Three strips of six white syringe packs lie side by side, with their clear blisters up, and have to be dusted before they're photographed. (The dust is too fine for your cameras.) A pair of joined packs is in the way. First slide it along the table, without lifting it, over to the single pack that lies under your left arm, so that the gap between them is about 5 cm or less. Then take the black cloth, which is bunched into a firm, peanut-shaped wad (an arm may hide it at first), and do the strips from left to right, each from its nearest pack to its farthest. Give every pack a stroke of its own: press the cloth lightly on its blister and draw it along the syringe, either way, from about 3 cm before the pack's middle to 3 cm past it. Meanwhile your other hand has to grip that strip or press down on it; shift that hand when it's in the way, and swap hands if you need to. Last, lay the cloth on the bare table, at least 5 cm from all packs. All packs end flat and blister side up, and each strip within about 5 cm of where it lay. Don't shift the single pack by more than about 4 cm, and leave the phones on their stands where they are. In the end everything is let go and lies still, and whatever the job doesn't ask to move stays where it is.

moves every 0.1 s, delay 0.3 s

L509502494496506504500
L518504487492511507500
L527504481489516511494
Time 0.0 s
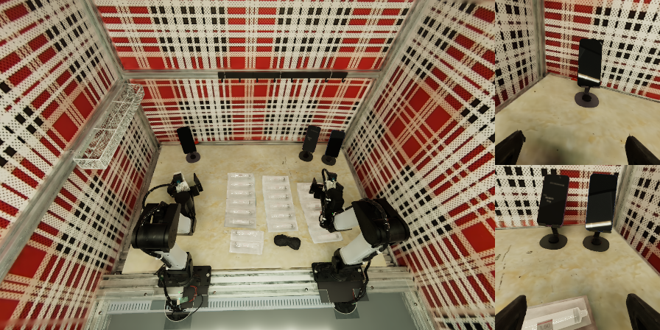C552 R603703390520520596598493481095 L436693386472506596596492528094

L532504479487519513494
L535510480485521514493
L535518479482521514500
L535524477480521514495
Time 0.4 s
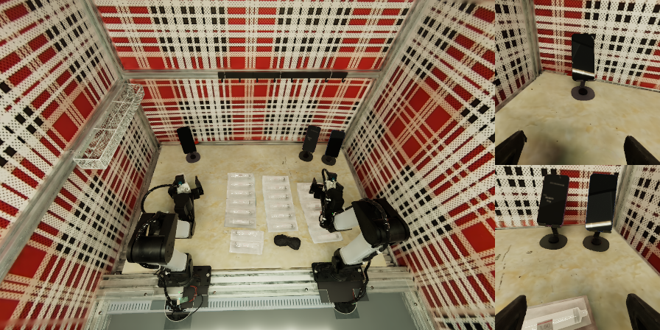C552 R603703390520520596598493481095 L441691381482510598598500518088

L535526476479522515500
L534525475479522515495
L534524475479521515500
L534518477481521515495
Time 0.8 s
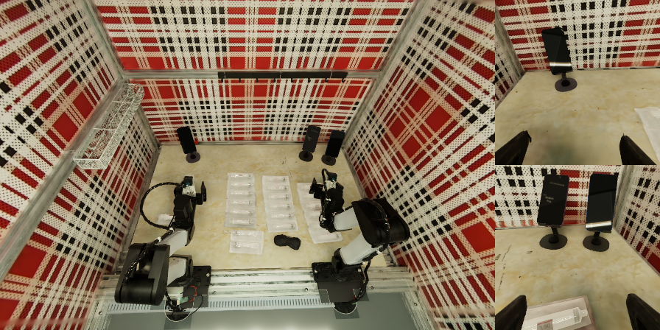C552 R603703390520520596598493481095 L450692376499521598599514498082

L533512478483521514500
L531510477483521514495
L531510476484521514500
L531509475484521514495
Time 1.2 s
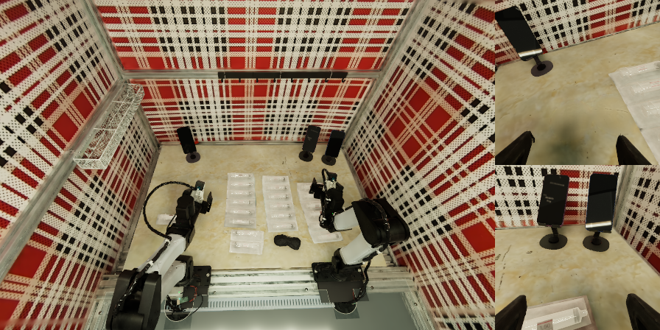C552 R603703390520520596598493481095 L460697369514539591594525475076

L530508474484520514500
L528507474485520513495
L527506475486519513500
L526508475485519513495
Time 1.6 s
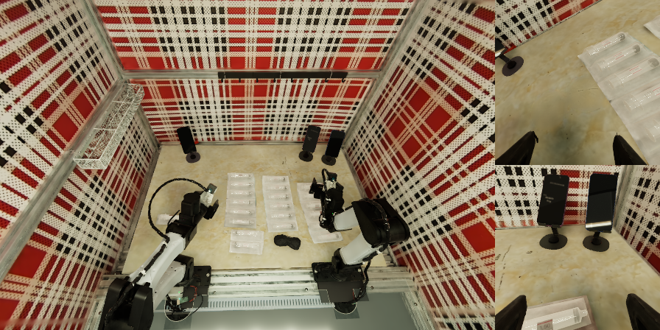C552 R603703390520520596598493481095 L470700362525556579582531452070

L527508474485519514500
L525506475485519514495
L524505475486518514500
L522505476486517514495
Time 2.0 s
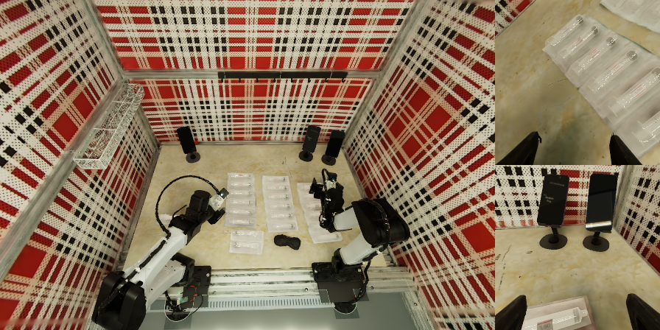C552 R603703390520520596598493481095 L479702355532570564566532432064

L522505475486517514500
L521505475486517514500
L520505475486517514500
L520505474486517514494
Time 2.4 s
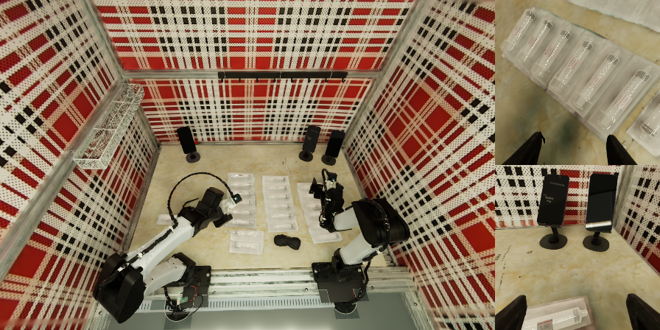C552 R603703390520520596598493481095 L489704348534582546547528416058

L520505474486517514494
L520505473486518514494
L520505472485518513500
L519505471485518513495
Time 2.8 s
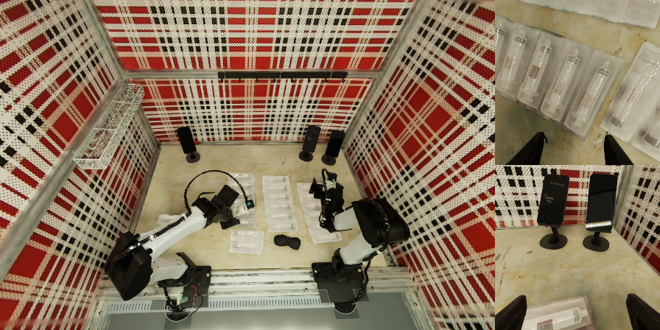C552 R603703390520520596598493481095 L498706342529591528527521406052

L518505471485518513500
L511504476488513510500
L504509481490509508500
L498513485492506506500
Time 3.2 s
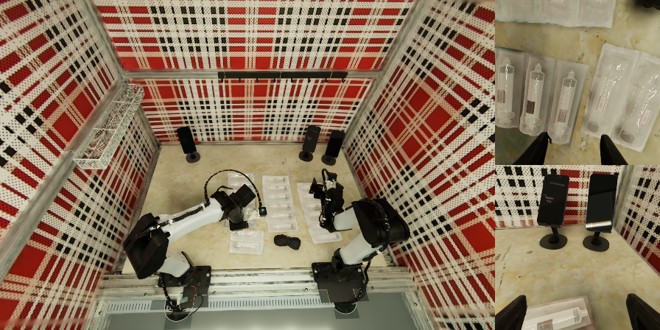C552 R603703390520520596598493481095 L506708336521597512507511401047

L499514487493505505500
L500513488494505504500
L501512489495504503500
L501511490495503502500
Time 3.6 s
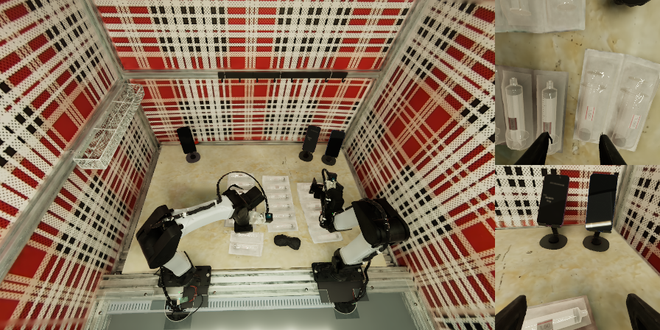C552 R603703390520520596598493481095 L508711333516599505500505400047

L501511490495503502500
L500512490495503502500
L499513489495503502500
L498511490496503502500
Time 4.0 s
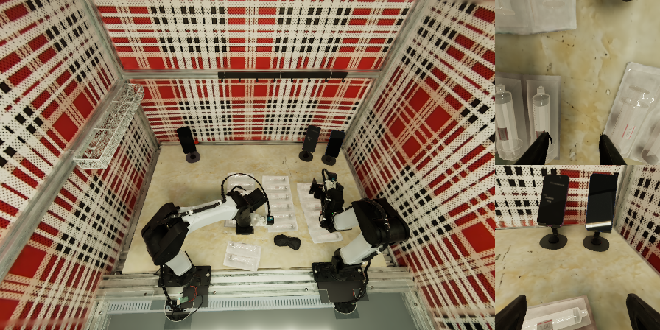C552 R603703390520520596598493481095 L509714333514599503497503400047

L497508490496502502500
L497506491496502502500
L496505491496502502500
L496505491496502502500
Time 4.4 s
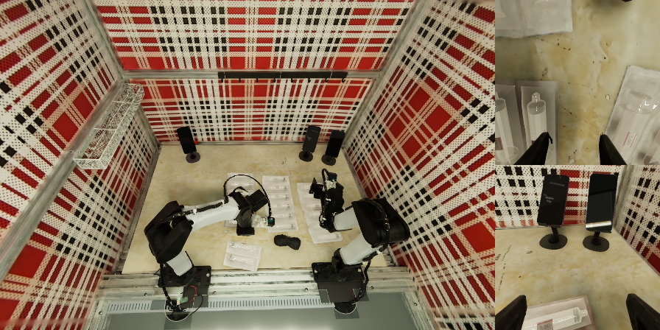C552 R603703390520520596598493481095 L510716332514599502496503400047

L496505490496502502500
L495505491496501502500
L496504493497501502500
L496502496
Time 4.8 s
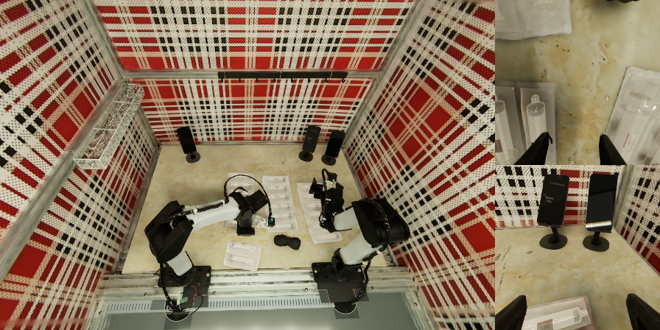C552 R603703390520520596598493481095 L510716332514599501495502400047

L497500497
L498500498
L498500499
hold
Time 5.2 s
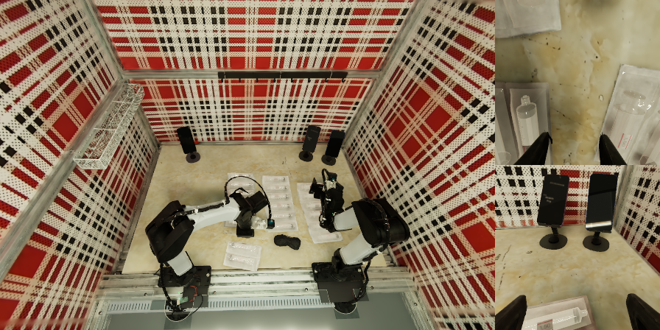C552 R603703390520520596598493481095 L510717330513599499494500400046

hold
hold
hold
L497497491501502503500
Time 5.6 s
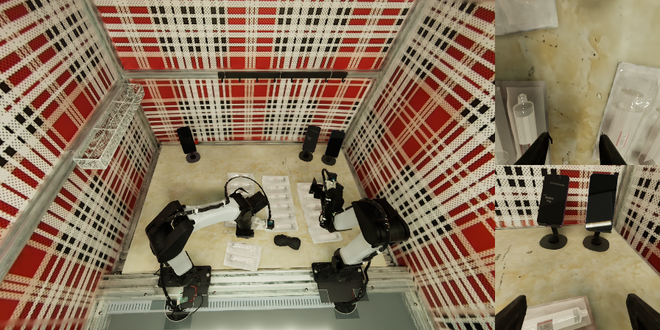C552 R603703390520520596598493481095 L509717330513599498494499400046

L494494481501505505500
L491492475501507507500
L489488475503507507500
L488488479504505507500
L487489480504504507500
L487498485504502507500
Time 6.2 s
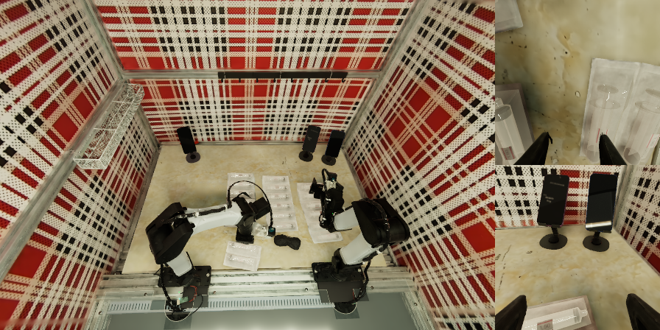C552 R603703390520520596598493481095 L509717322507600496485497401046

L489506490504501506500
L491512497504499504500
L495514502504498502500
L499514505504497500500
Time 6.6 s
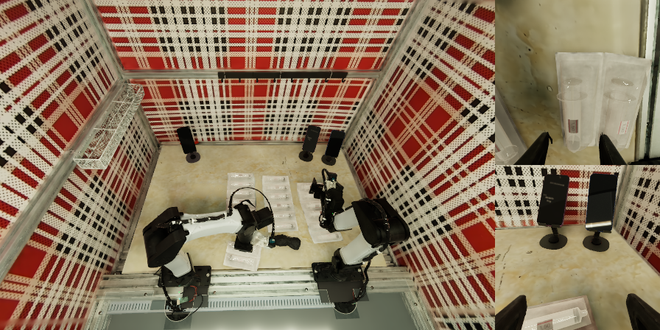C552 R603703390520520596598493481095 L506716315501600497477497403046

L503514507504497499500
L505514507503497498500
L505514507503498499500
L504512507503498499500
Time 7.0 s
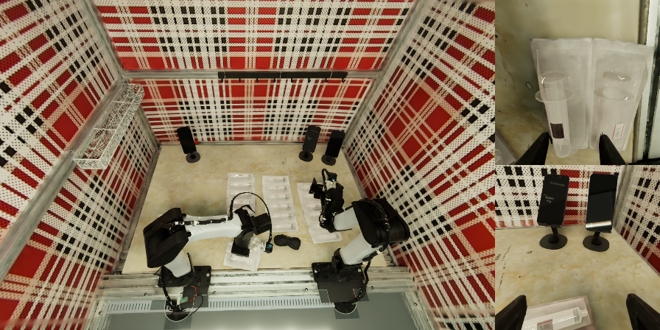C552 R603703390520520596598493481095 L504721313497600497477496403046

L504511506503498499500
L503509506503498499500
L503508506503498499500
L503505506503498499500
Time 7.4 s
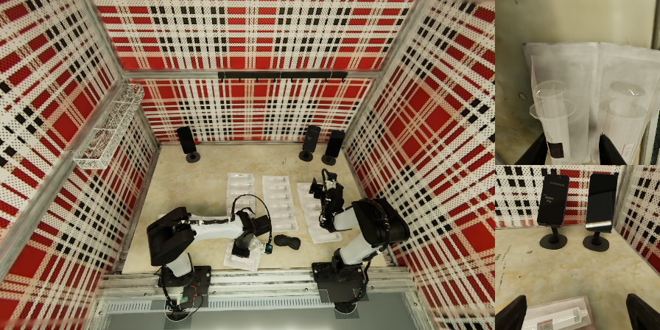C552 R603703390520520596598493481095 L504725313498600497477496403046

L503504506503498499500
L502502506503498499478
L501501506503498500478
L490499509503496500488
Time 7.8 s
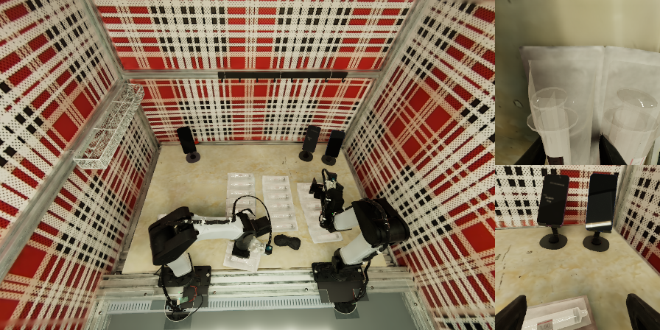C552 R603703390520520596598493481095 L504726313498600497477497403046

L479498513503495500500
L466498516502494500500
L458498519502493500500
L462498517502495500506
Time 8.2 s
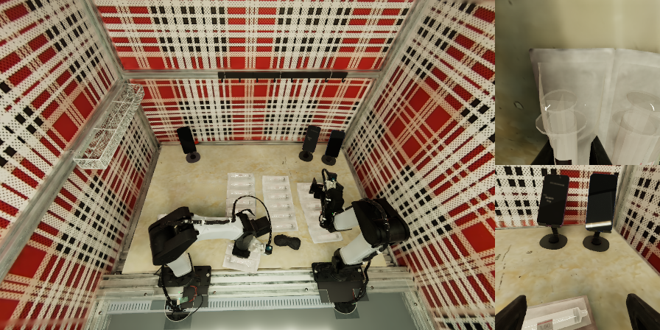C552 R603703390520520596598493481095 L503727314499600497479497402028

L461498515502497501500
L459498513502499501500
L460498512502499501500
L457498510502500501500
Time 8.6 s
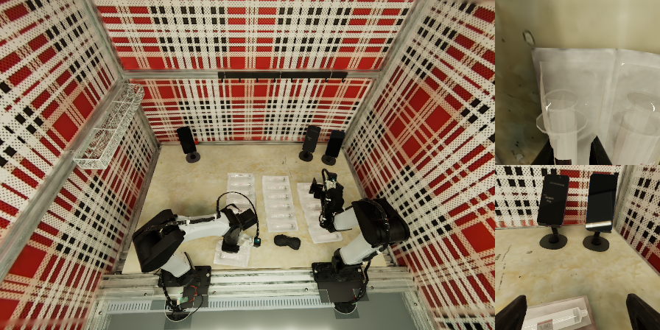C552 R603703390520520596598493481095 L491727319500600498488498401028

L457498510501500501500
L459498509
L458499508501501502500
L458499508
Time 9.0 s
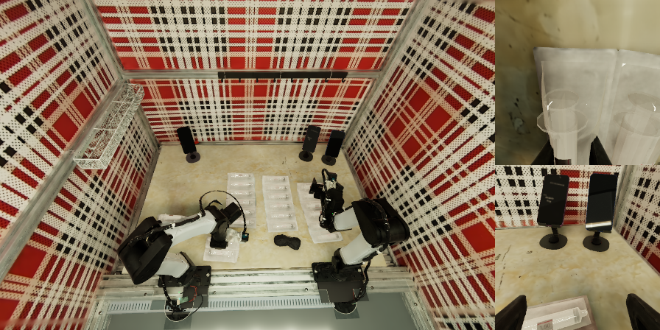C552 R603703390520520596598493481095 L478727323501600499493499400028

L459499507501502502500
L458499506500503502500
L457500505500504502500
L459500504500504501500
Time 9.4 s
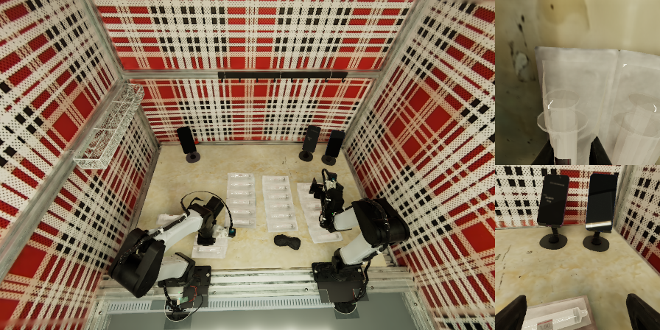C552 R603703390520520596598493481095 L465727326501600500498500400028

L458500502500505501500
L457500502499506501500
L461500501499507501500
L465500501499508501500
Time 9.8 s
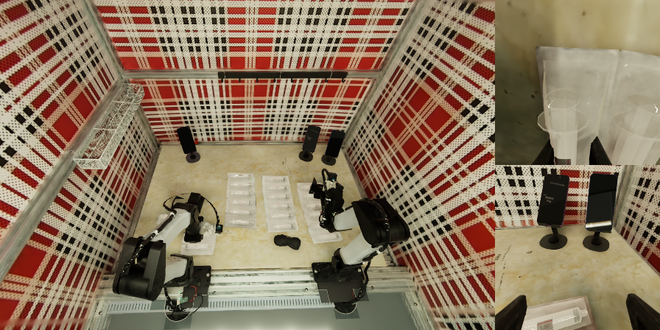C552 R603703390520520596598493481095 L452727329501600500502500400028

L470500503500508501500
L473500503500506501500
L477500504500505501500
L484500504500505502500
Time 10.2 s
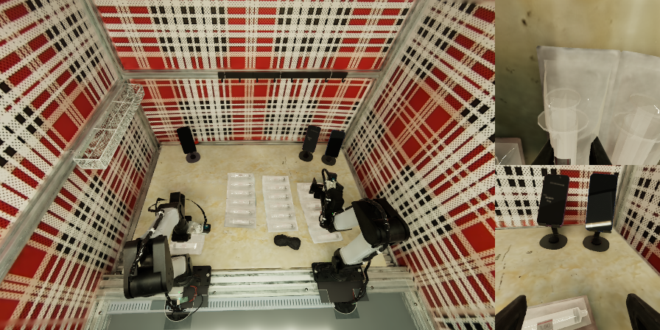C552 R603703390520520596598493481095 L440727329501600499501499400028

L486500504500504502500
L486500503501503502500
L484500503
L485500503
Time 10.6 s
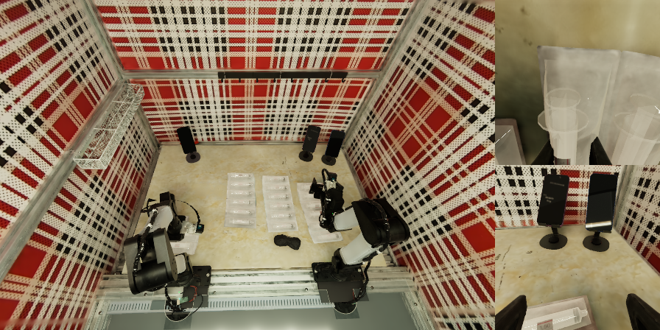C552 R603703390520520596598493481095 L435727329502600499497499400028

L485500503
L485500503
L487500503
L490500503500501502516
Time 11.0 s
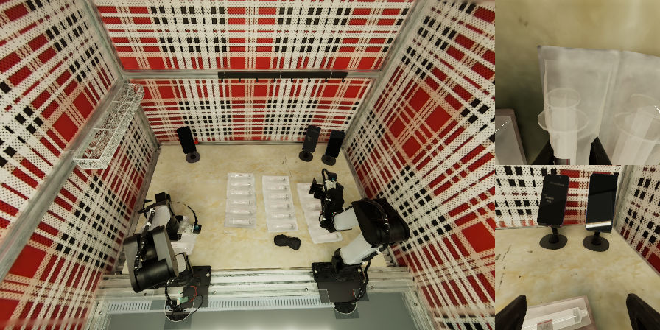C552 R603703390520520596598493481095 L432727329502600499497500400028

L493500503500500502516
L494499502500500502511
L494498502
L494498502
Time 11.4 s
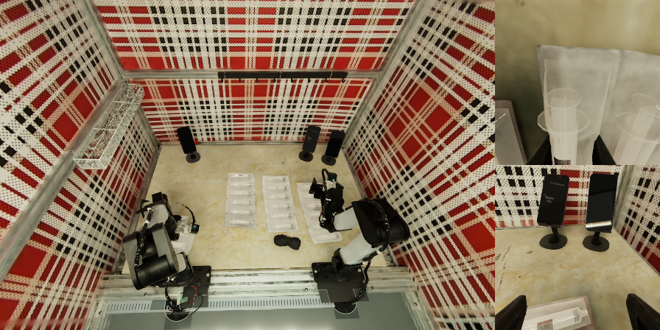C552 R603703390520520596598493481095 L430728330502600499496499400043

L495498502
L496498502
L497498503
L498498503
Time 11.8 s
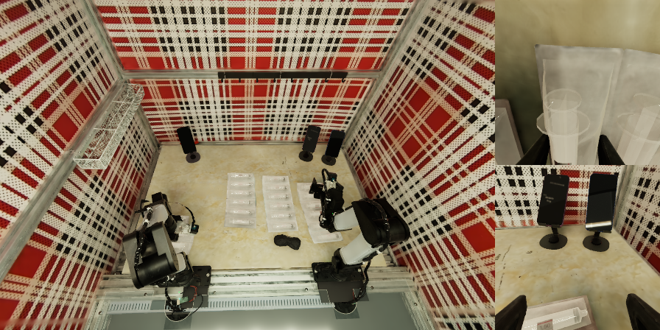C552 R603703390520520596598493481095 L430728329501600499496499400044

L499498502
hold
hold
hold
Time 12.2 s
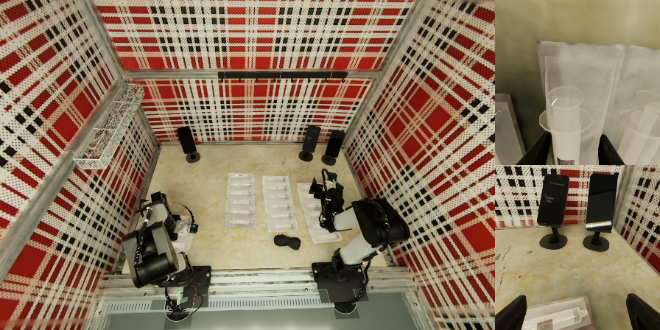C552 R603703390520520596598493481095 L429727330500600499496499400044

R487501504498493499500 L502485500
R474502507496486497500 L503470500
R476501507496487497500 L503472499
R473498509496485497493 L518475494498499495500
R472496510496484497493 L533481487494498491500
R470495510496483496495 L542480486493497489500
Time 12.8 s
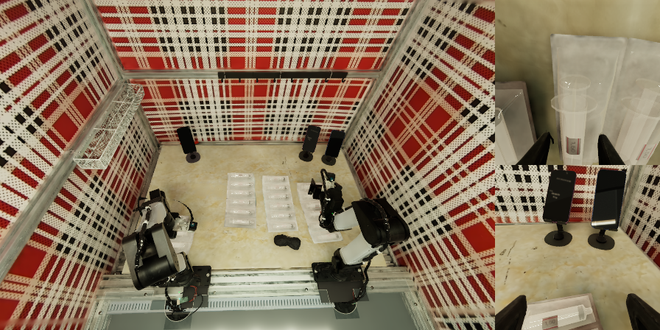C552 R598705390512524596599492490095 L427720333498600503496503400044

R467496510496482496495 L549482489494495487505
R467498508496482496495 L552488488494493486505
R468499508496482496500 L555494487493492485500
R475498506497486497500 L542496488494492488500
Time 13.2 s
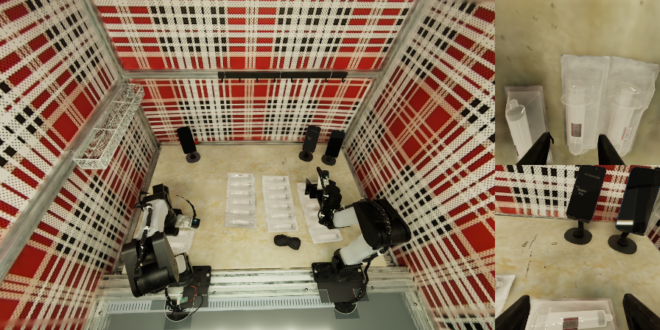C552 R591704393499528596599489504087 L436715332504600499494500400046

R475498507497486497500 L542496489494491488500
R473499507496485497495 L545496490494491487500
R469499508495484497500 L552495490494492486500
R475500506496487497500 L541496490495492488500
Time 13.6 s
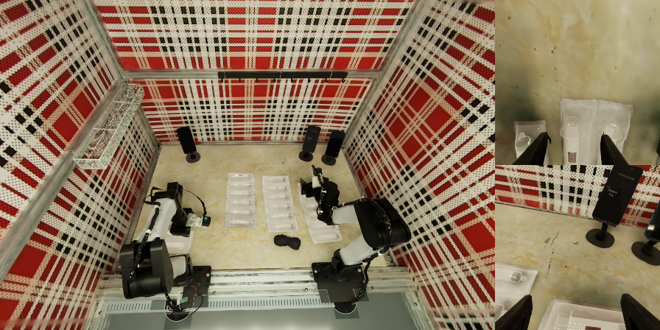C552 R584705394486532594597487518084 L448713330513599495497496400049

R475503505495486497500 L541495490495491488506
R474506504494485496500 L544496491494491487506
R470506506494483496500 L552496491494492486500
R475504505495486497500 L541497493495493488500
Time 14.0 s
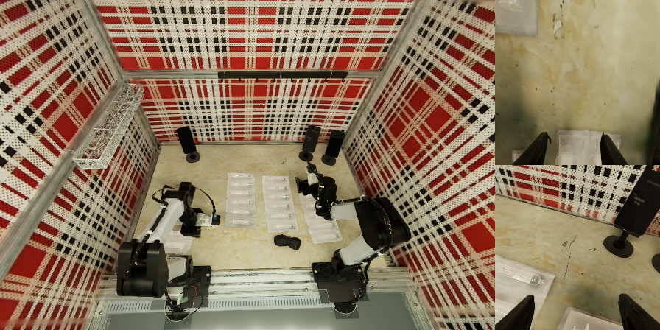C552 R577704396475534591594486531080 L460712329522597493500493400051

R475505504495486497492 L542497494494492487500
R474506503494485496492 L544497494494492487500
R469505505494483496500 L552497493493493486500
R475504503495486497500 L542498494494493488500
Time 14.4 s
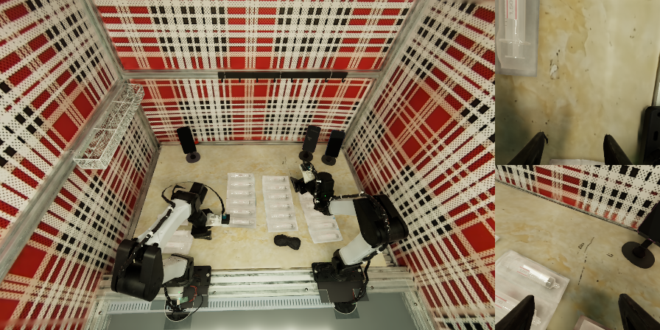C552 R571704398465539585589485544077 L472711327531595490502489401054

R475506502494486497500 L542498495494492487505
R474507501493485497500 L545497495494492487505
R470507504493483496500 L552497493493493485500
R475505502495486497500 L541499494493494488500
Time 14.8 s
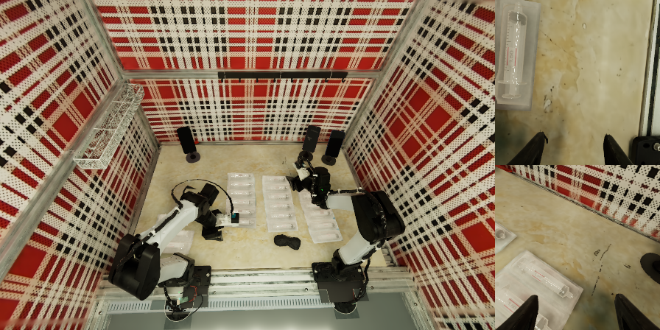C552 R564704400455543579582484555073 L484710326540591489505486401056

R475506500494485497492 L541499495493493487500
R474508499493484497492 L544498495493494487500
R470507502493482496495 L552497492493495485500
R475505500494486497500 L542497494494495487500
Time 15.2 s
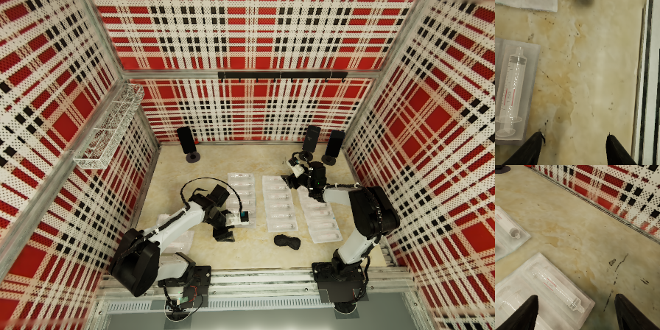C552 R557705402447547571574484566070 L496709325548587487507482402059

R475507497493485497495 L543495496495495487506
R475508497492484497495 L545495496495494486506
R471508500492482496500 L553495494494495485500
R476507497493486497500 L542494495495496486500
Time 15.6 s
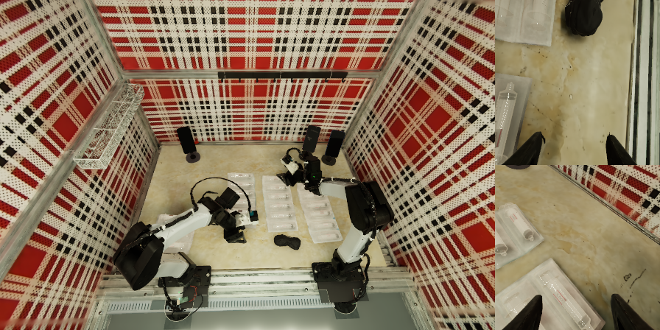C552 R550705404440551562564485575064 L508709324556582486509477403061

R476508494493485497500 L543493497495496486500
R475510493492484497500 L546492496495496485500
R472509498491482497500 L553493494495497484500
R477508496492485497500 L544492495496497486500
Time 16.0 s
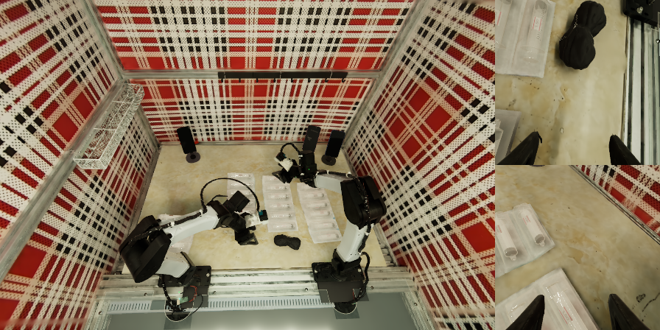C552 R544705406434555552554486583061 L519709323563576486511473404064

R477508493492485497492 L543497498497497486505
R476509491491484497492 L544502500498497486505
R472509493490482497495 L548510499498498487500
R478509492491485498500 L537505499499499489500
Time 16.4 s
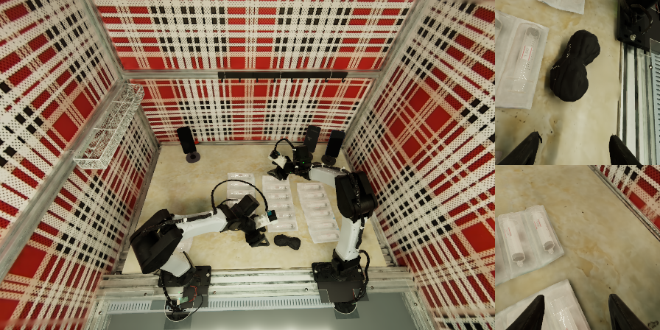C552 R537706409430559541542487590058 L531710322569570485512468406067

R477510489490483497500 L526495501501499490500
R476511489489483496500 L517486503502499490500
R473509491489482496500 L514486502502499491500
R481510486490486497500 L511489501502500493500
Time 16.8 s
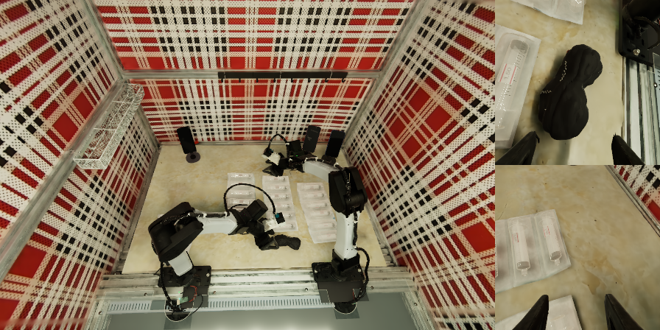C552 R530706411427562530530490595054 L540716321572567483512464407069

R486511482489487498492 L510490500502500494500
R488511483489488498492 L507492499502501495500
R487509488490489498500 L505494498501501496500
R487508486491490498500 L502497499
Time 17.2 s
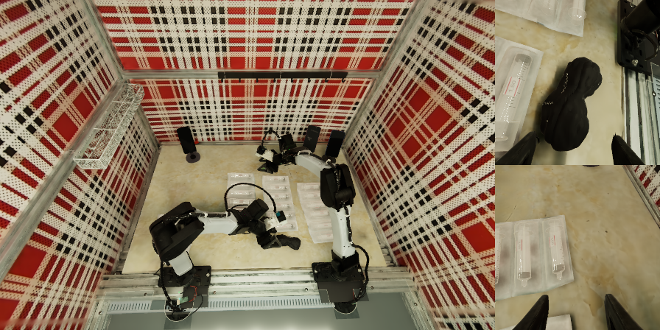C552 R524707413426565518517492598050 L542714322575564485512465407069

R488508483490490498500
R488507484490491499500 L499500497
R489507486490491499500 L498501497
R491508485490492499500 L498501497
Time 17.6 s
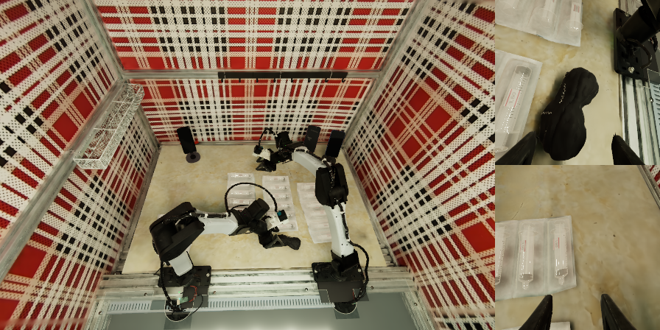C552 R520707414427567511509494599047 L544712323578562486510466407069

R494508484491493499500 L499500498
R496508482491495500500
R497507483492496500500
R497506485492497501500
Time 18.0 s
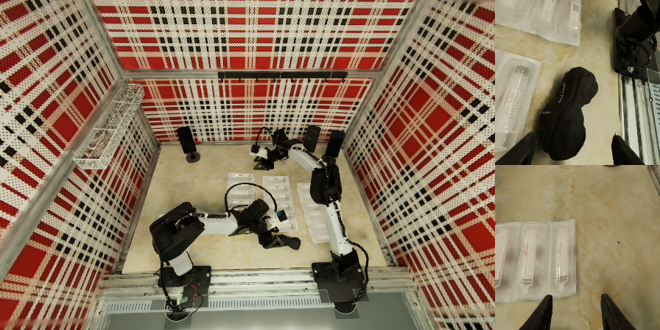C552 R518707415427568506504495600047 L543713322577562485510465407069

R497506485493497501500
R496506486493497501500
R497506488494497501500
R498506491495498500500
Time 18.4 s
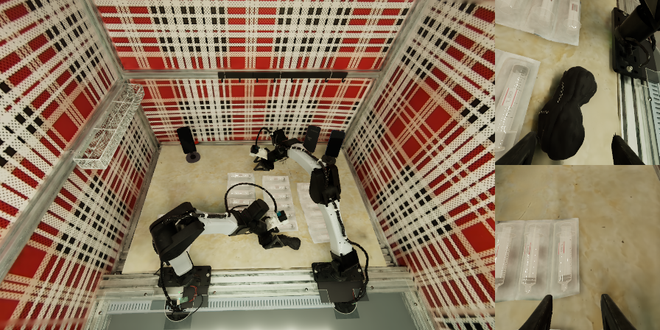C552 R518708414427568504503497600047 L543713322577561485510465407069

R500504495497499500500
hold
R500497501
R500497502
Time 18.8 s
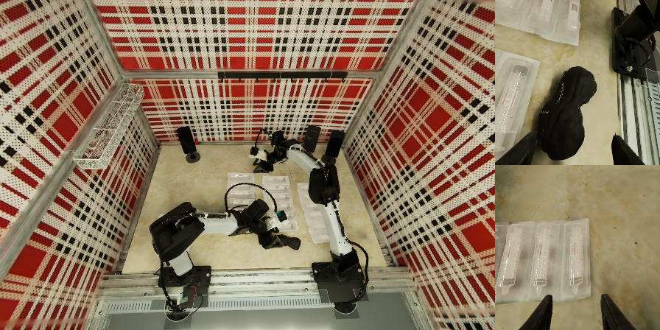C552 R517710410427568499501503600047 L543713322577561485510465407069

R500497502
R500497502
R500497502
R500497502
R500497502
R500498501
hold
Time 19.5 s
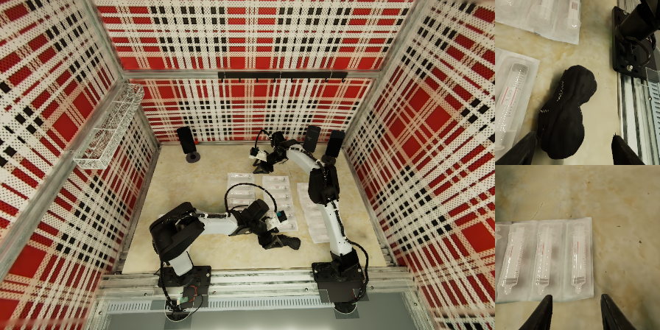C552 R517710410427568498500503600047 L543713322577562485510465407069

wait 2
L504506502
L508512504
L511517506
L514521507
L514518506
